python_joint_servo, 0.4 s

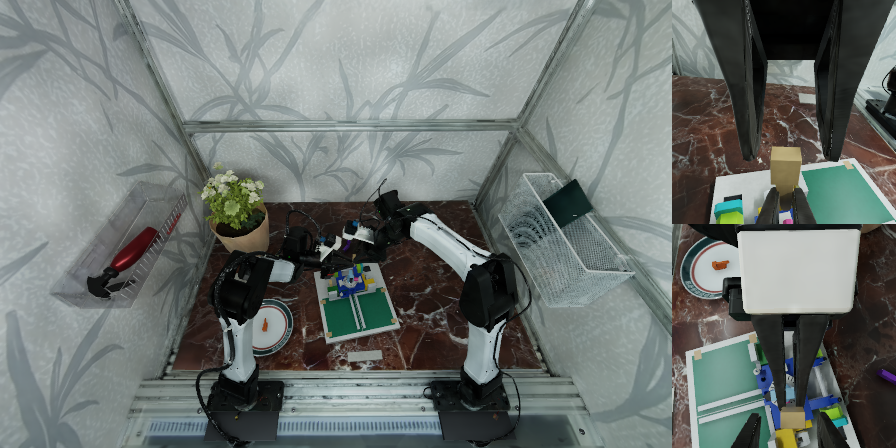R joints 28 113 101 -58 -37 -50, 350 -7 184, -4 66 -75, 99 -6 -10, 35. L joints -19 116 57 35 71 16, 348 14 144, -6 -99 -11, -99 4 11, 9. Camera -125 54 902, 64 0 -77, 0 -100 -1
right.servo_j([0.488, 1.971, 1.759, -1.010, -0.643, -0.877])
right.gripper.move(0.035)
left.servo_j([-0.327, 2.016, 0.995, 0.617, 1.247, 0.283])
left.gripper.move(0.009)

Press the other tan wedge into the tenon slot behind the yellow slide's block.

right.servo_j([0.500, 1.964, 1.726, -0.960, -0.629, -0.864])
left.gripper.move(0.000)
